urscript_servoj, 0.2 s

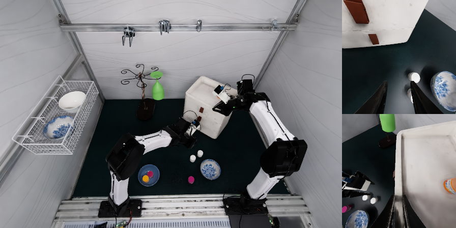R joints 3 100 98 -55 -33 -36, 428 -192 263, 45 56 -70, 76 -65 -3, 15. L joints -46 109 73 -13 12 -2, 326 -72 99, 30 -60 -74, -77 -61 18, 45. Camera -130 65 879, 64 -1 -76, -2 -100 0
servoj([0.0449, 1.7392, 1.7171, -0.9534, -0.5746, -0.6318]) # right
rq_move(213) # right
servoj([-0.8043, 1.9048, 1.2799, -0.2322, 0.2092, -0.0286]) # left
rq_move(127) # left

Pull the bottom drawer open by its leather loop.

servoj([0.1148, 1.6159, 1.6410, -0.7683, -0.4425, -0.4529]) # right
rq_move(255) # right
servoj([-0.5888, 2.0095, 1.1949, 0.1295, 0.5278, 0.2617]) # left
rq_move(102) # left
